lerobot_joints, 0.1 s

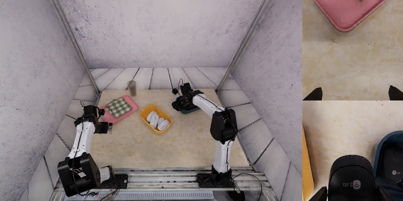R joints 18 119 99 -44 -7 -14, 482 -141 120, 40 22 -89, 53 -85 3, 62. L joints 17 74 57 -54 5 16, 270 371 140, 33 0 -94, 0 -100 0, 85. Camera -124 63 885, 65 0 -76, -1 -100 -1
{"right_j1.pos": 17.8, "right_j2.pos": 118.9, "right_j3.pos": 99.1, "right_j4.pos": -43.8, "right_j5.pos": -6.6, "right_j6.pos": -14.0, "right_grip.pos": 72, "left_j1.pos": 17.3, "left_j2.pos": 74.2, "left_j3.pos": 56.7, "left_j4.pos": -54.4, "left_j5.pos": 4.9, "left_j6.pos": 15.6, "left_grip.pos": 99}

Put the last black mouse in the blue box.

{"right_j1.pos": 13.2, "right_j2.pos": 126.5, "right_j3.pos": 109.6, "right_j4.pos": -49.4, "right_j5.pos": -11.9, "right_j6.pos": -21.6, "right_grip.pos": 65, "left_j1.pos": 17.3, "left_j2.pos": 74.2, "left_j3.pos": 56.7, "left_j4.pos": -54.4, "left_j5.pos": 4.9, "left_j6.pos": 15.6, "left_grip.pos": 100}
